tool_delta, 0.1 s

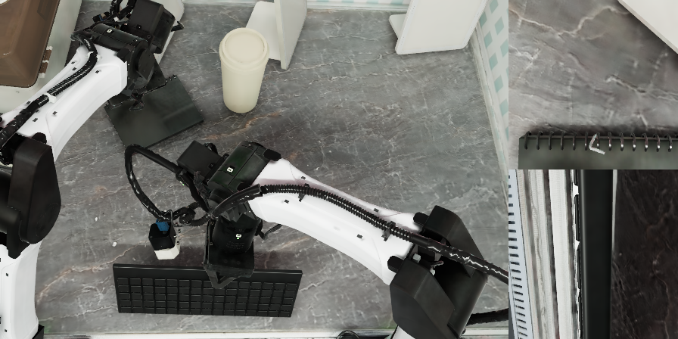R -3 741 122, -19 86 -47, -1 48 88, 11. L -182 776 485, -24 89 38, 86 1 50, 59. Camera 851, 6 92 38, 100 -7 0

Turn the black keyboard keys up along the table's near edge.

R498509514500500500489 L500500500500500500501
